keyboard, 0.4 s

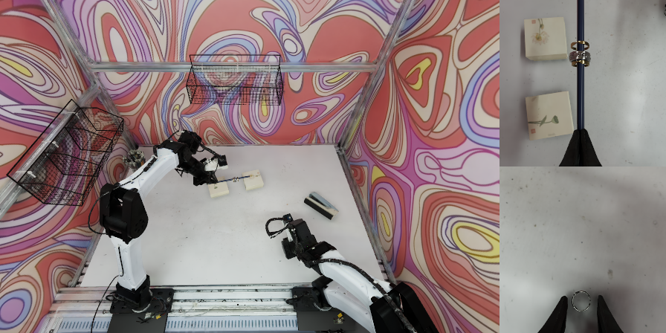R 154 864 319, -18 85 49, 94 0 34, 30. L -145 721 515, 53 85 7, 16 -2 -99, 5. Camera 878, 0 77 63, 100 0 0

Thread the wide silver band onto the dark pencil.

R> x1 L> x5
